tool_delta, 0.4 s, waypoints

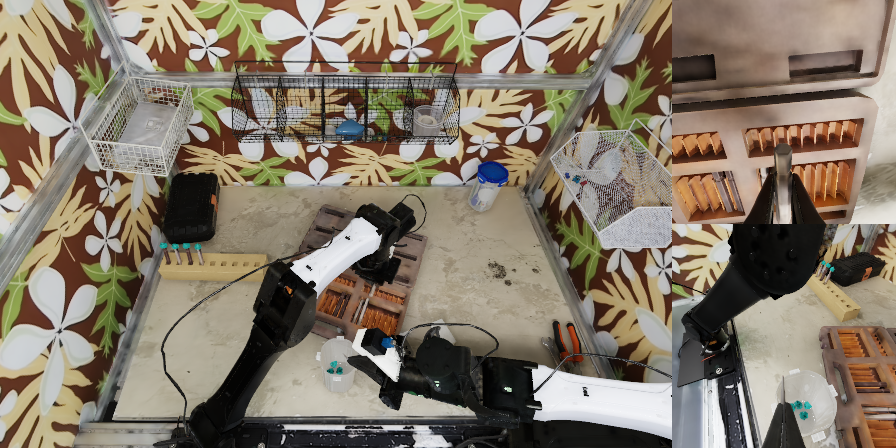R 32 659 217, -85 42 33, 36 1 93, 2. L 98 806 462, 7 100 1, 90 -5 -42, 10. Camera 885, 0 78 63, 100 0 0

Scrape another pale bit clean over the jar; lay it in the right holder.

R502501498500500500498 L522494524505505497490
